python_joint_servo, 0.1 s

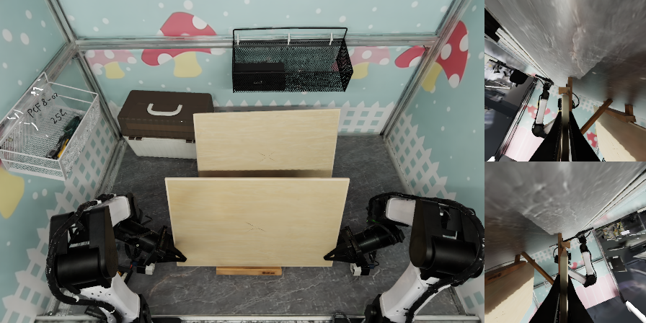R joints -13 101 48 -76 -55 69, 181 -203 91, -18 88 -44, -92 0 39, 8. L joints 11 97 48 -75 49 -73, 178 213 87, -21 -81 -54, 93 2 -38, 8. Camera -122 44 880, 64 0 -77, 0 -100 0
right.servo_j([-0.219, 1.769, 0.830, -1.326, -0.963, 1.209])
right.gripper.move(0.008)
left.servo_j([0.196, 1.691, 0.846, -1.313, 0.854, -1.278])
left.gripper.move(0.008)

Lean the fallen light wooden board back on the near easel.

right.servo_j([-0.209, 1.777, 0.829, -1.263, -0.917, 1.238])
right.gripper.move(0.001)
left.servo_j([0.183, 1.713, 0.862, -1.294, 0.858, -1.283])
left.gripper.move(0.000)
